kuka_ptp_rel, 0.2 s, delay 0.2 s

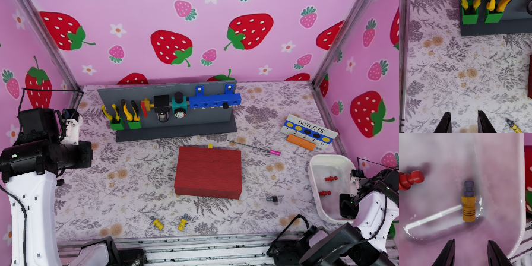R joints -53 58 34 -50 6 -39, 105 -475 71, 10 -30 -95, -29 -92 26, 37. L joints 14 64 77 -72 7 12, 252 343 263, 50 0 -87, -1 -100 -1, 27. Camera -90 42 874, 55 -4 -84, -5 -100 1

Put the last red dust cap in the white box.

R: PTP_REL {A1 0.14, A2 0.10, A3 0.11, A4 -0.06, A5 0.04, A6 0.13}
R: GRIP(37.9)
L: GRIP(27.1)
